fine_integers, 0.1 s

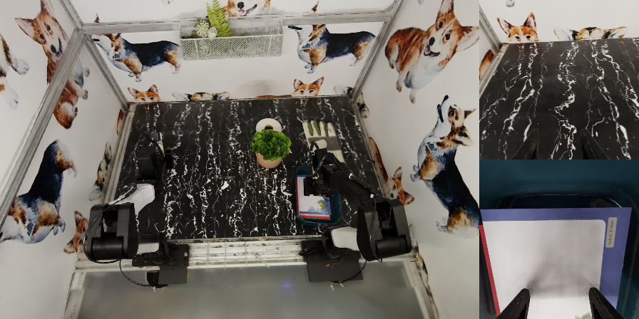R 216 -279 47, 19 -3 -98, -9 -100 1, 58. L 381 314 134, 90 4 -43, 2 -100 -6, 40. Camera -191 1 983, 52 1 -86, -3 -100 -3
21647,-27923,4697,31029,-1444,2954,5785,38061,31354,13440,-26108,290,-16372,4047

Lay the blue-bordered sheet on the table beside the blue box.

20514,-28177,3099,31026,-1439,2339,5762,38047,31349,13415,-26104,290,-16381,3974
